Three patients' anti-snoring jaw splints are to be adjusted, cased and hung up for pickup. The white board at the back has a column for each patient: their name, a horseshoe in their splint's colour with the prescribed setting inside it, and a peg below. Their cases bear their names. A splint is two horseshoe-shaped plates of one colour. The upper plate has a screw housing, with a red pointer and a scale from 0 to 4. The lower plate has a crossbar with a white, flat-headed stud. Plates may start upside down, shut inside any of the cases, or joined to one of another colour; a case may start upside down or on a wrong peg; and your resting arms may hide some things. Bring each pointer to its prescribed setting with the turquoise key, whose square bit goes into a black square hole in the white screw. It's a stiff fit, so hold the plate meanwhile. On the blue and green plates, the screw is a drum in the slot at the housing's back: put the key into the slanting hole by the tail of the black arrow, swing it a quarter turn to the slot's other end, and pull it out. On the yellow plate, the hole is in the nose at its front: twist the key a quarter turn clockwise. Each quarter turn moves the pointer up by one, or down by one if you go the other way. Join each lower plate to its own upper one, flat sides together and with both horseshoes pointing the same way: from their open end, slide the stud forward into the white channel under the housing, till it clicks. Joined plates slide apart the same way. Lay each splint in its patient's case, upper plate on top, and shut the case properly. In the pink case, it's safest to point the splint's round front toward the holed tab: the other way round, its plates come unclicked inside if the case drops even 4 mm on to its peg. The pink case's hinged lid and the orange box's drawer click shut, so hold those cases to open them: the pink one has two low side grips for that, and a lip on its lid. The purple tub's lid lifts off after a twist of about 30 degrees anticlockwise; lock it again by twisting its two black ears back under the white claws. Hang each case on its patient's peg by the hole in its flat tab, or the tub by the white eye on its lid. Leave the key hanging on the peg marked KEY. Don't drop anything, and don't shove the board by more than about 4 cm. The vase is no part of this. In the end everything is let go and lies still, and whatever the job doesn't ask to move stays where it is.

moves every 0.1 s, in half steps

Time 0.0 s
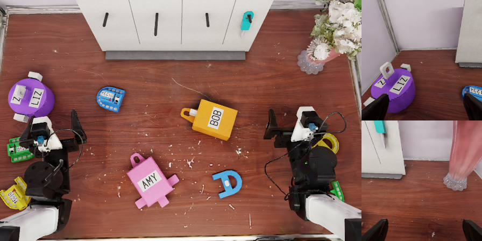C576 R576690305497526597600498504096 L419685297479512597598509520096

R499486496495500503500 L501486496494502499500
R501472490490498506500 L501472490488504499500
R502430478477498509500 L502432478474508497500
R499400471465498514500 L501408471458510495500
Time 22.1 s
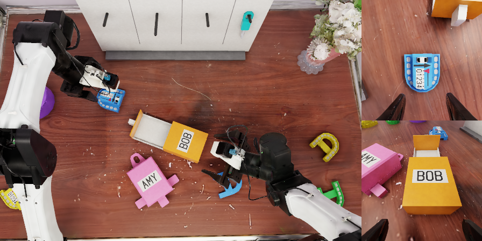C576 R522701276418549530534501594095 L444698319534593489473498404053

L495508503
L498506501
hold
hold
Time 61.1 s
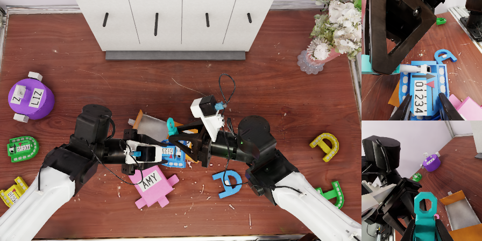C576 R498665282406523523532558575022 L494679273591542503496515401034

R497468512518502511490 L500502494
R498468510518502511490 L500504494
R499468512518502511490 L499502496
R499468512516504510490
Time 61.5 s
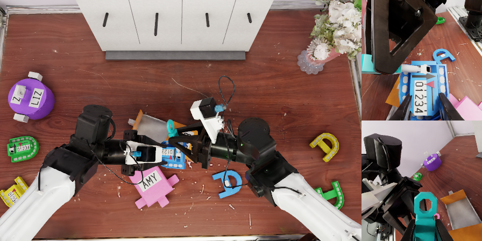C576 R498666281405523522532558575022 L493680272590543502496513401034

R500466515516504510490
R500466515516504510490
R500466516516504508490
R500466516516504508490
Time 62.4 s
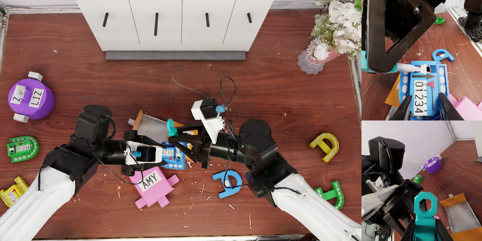C576 R498665282405520524531556577022 L493679272590543502496513401034

R498478508509500506490
R499486506
R500492502
hold
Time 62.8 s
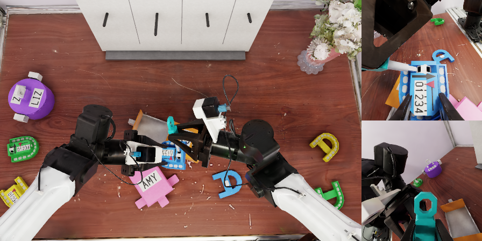C576 R498662283405517525530553579022 L494679272591542501495514401034

hold
hold
hold
hold
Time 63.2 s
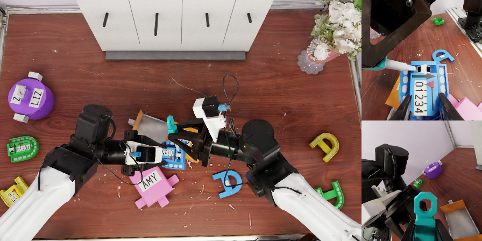C576 R497662283405516525530553580022 L494679272591542502495514401034

R499504498
R498504500
R500504500
R500506500
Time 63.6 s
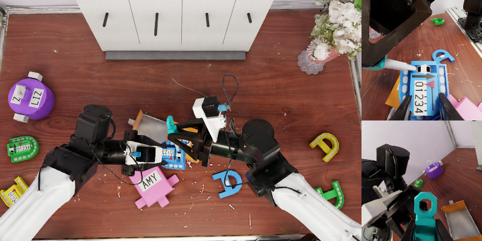C576 R497661283404516525529553580022 L494679272591542502495514401034

R500508500
R500506500
R500506500
R500504500
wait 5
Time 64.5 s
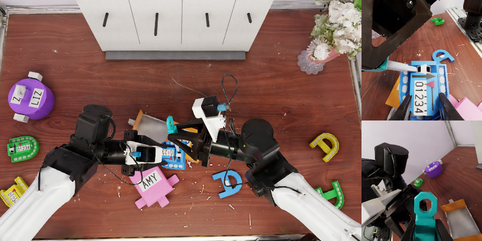C576 R497662283404517524529553579022 L494679272590543502495514401034

R500502498
R501506496
R501508494
R504510493
R504512491
R505514489
R505514487
R505512489
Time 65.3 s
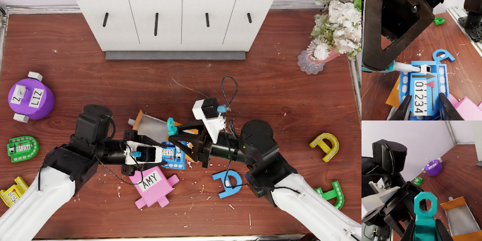C576 R498664282405518524530554579022 L494679272590543502496514401034

R505510489
R507510489
R507512489
R507512489
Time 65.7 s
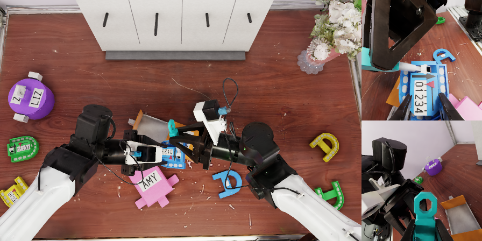C576 R498665281404517524529554579022 L493679273590543502496514401034

R507512489
R507514487
R507514487
R507514489
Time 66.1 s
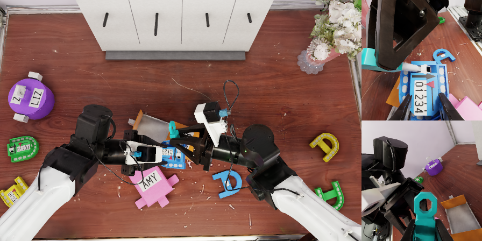C576 R498665281404516524529554579022 L494679273590543502496514401034

R504512491
R507514489
R507514487
R507516487
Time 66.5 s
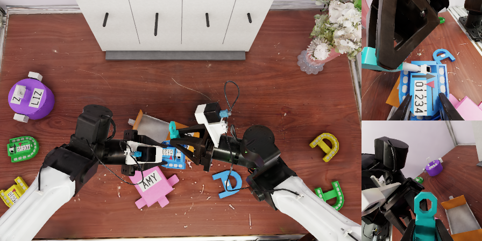C576 R498665281404515524529553580022 L494679272590543502496514401034

R505516487
R505516489
R505518489
R505518487
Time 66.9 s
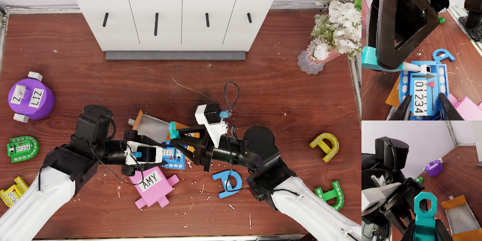C576 R499665280404515524529553580022 L494679272590543502496514401034

R505518487
R505518489
R506514491 L501494502
R506516491497502495490 L501494502
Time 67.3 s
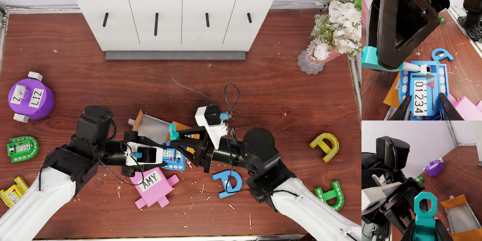C576 R499666280404515524529553580022 L494680272590544501495513401034

R506516491495502495490 L501494502
R506516491495502495490 L501496502
R506518493495502495490 L501496504
R503520495495500495490 L501496504
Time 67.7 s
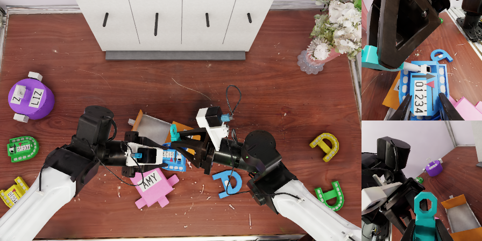C576 R499665279404515526529552580022 L494680271590543500494513401034

R503520497495500497490 L500496506
R502518499495500497490 L499498506
R502508492 L499498506
R498506491 L500496506
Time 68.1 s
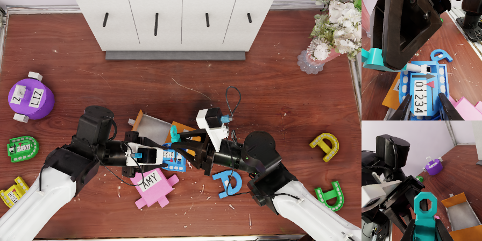C576 R499666279405515526530553580022 L494680271590543500494512401034

R498506491 L500496506
R496506493 L500496506
R496506493 L500496506
R496506493 L499496506
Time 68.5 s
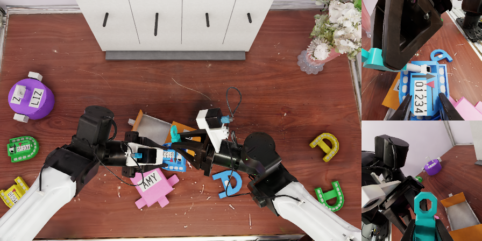C576 R499666279405516527531553579022 L494680271590543500494512401034

R496504493 L500496506
R496504493 L500496506
R496504493 L500496506
R496504493 L500496506
R496504493 L500496506
R496502493 L500496506
R496502493 L500496506
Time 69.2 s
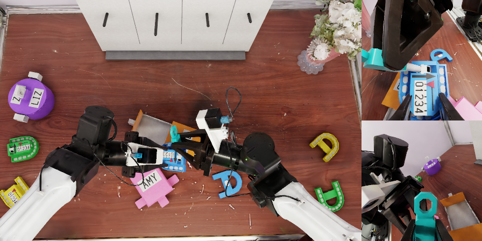C576 R499667279405516527532553579022 L494680271590543500494512401034

R495500495 L500496506
R497500495 L500494506
R497498495 L500494506
R495498495 L500494506
R495498497 L500494506
R495496497 L500494506
R495496497 L501494504
R495496497 L501494504
R495496497 L501496504
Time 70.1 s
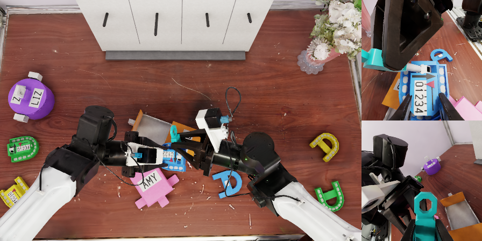C576 R499667279405517527532553579022 L494680271590543500495512401034

R495496497 L501496504
R495494497 L501496504
R495494497 L501496502
R500500500500500500490 L501496502
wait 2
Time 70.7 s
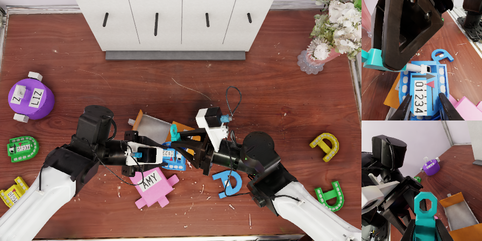C576 R499666279406517528533553578022 L494680272590543501495513401034

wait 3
R499502496
R499502496
R499502496
R499502496
R499502496
R499502496
R498498493506494500490
R496496491513490499490
R492488482532480498490
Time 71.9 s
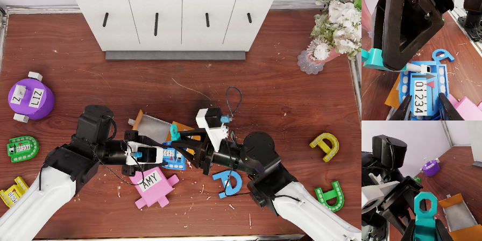C576 R499666279405516528533550580022 L494680272590543501495514401034

R488484474549470496490
R487482464566466494490
R488482458574462494490
R489486454580460494490
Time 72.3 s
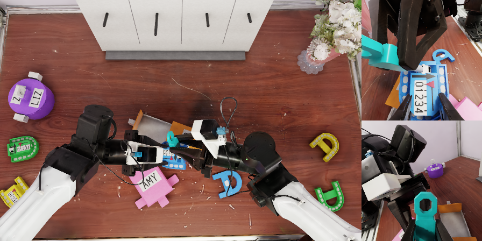C576 R498664276403514522525529592021 L494679272590543502495514401034

R490490450582460494490
R492494449582462494490 L499502496
R493498447582462494490 L499502496
R497504448582462494490 L499502496
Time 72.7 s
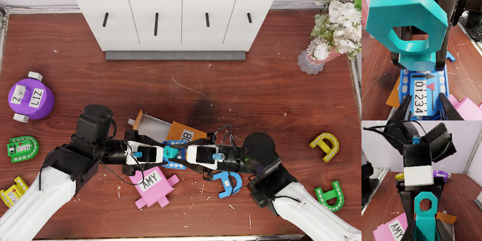C576 R497664269401512509508486599022 L494679272590543502495514401034

R499508446582462494490 L500502494
R501512447582462494490 L499502496
R503516449580462494490 L499502496
R504520452580462494490 L499502496
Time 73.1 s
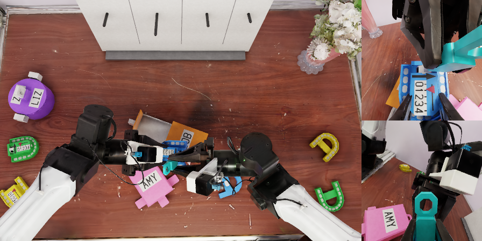C576 R497665264401515501494452587022 L494679272590543502495514401034

R506520454578460495490 L499502496
R506520460567464496490 L499502496
R505518466555468495490 L499502496
R503510474535478499490 L499502496
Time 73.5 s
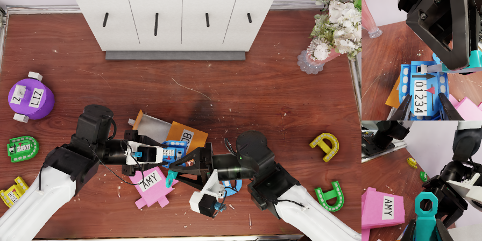C576 R498669259402521493479423560022 L494679272590543502495514401034

R501502480519484499490
R500496484502490500490
R499492487491494502490
R496486483487496503490
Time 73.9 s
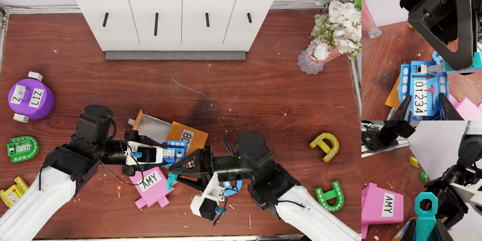C576 R498670258403522492477420555022 L494679272590543501495514401034

R493480478483496502490
R489474470485496502490
R487472464487496501490 L500504500
R489476468491496502490 L500506502
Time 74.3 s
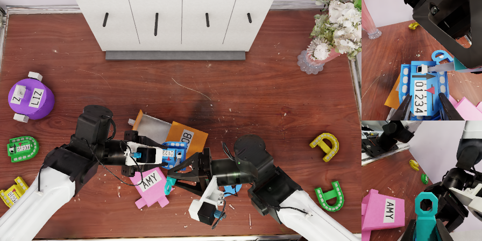C576 R497668256403522491477422558022 L494679272591542501495514401034

R490480473491496502490 L500506502
R495486486491498502490 L500506502
R497488489493498502490 L500508502
R500490494493500502490 L500508502
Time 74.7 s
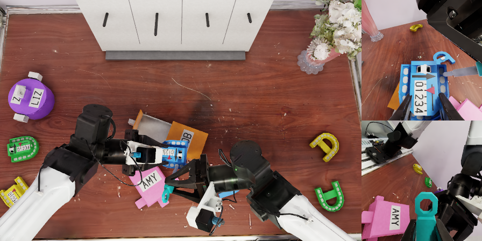C576 R496668251404524487473426561022 L494677273591541502495517402034

R500480506 L497514497495498505490
R496468516508504510490 L494518492492498506490
R496464517510504511490 L494520490490498506490
R496464517512502511490 L494518490490500506490
